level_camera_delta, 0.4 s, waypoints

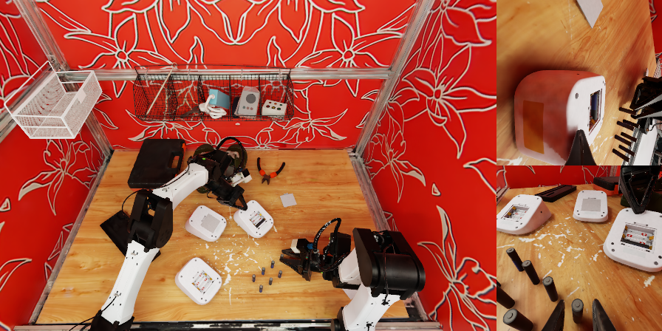R 122 834 345, -90 29 31, 33 -1 95, 25. L -12 807 517, 67 71 -21, 55 -67 -50, 0. Camera 873, 0 75 67, 100 0 0

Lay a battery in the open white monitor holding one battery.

R500504499499500500501 L493522500499499507500
